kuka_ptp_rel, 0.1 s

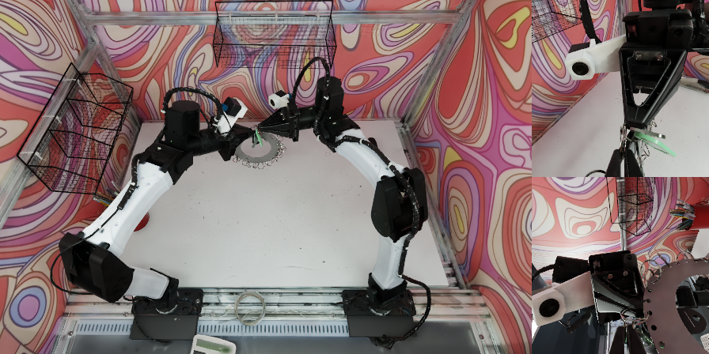R joints 22 109 95 12 -82 90, 359 22 372, -24 97 -1, -5 -2 -100, 2. L joints -22 78 77 -20 32 17, 349 63 360, 53 -79 -32, -84 -53 -8, 2. Camera -184 -1 937, 56 2 -83, 1 -100 -2

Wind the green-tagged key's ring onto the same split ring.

R: PTP_REL {A1 0.01, A2 0.07, A3 0.70, A4 -0.86, A5 0.04, A6 -0.20}
R: GRIP(0.0)
L: PTP_REL {A1 0.22, A2 -0.66, A3 -3.35, A4 6.52, A5 0.70, A6 -2.20}
L: GRIP(0.0)
